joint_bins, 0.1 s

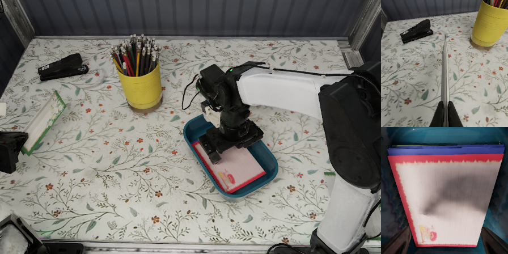R joints 36 103 69 -56 1 6, 252 -118 57, -1 -1 -100, 51 -86 0, 88. L joints 45 45 24 -28 48 41, 234 359 143, 83 -23 -50, -26 -97 1, 4. Camera -129 -41 704, 57 3 -82, 2 -100 -2

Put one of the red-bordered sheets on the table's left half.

128 129 127 131 128 128 255 128 128 128 128 128 128 0
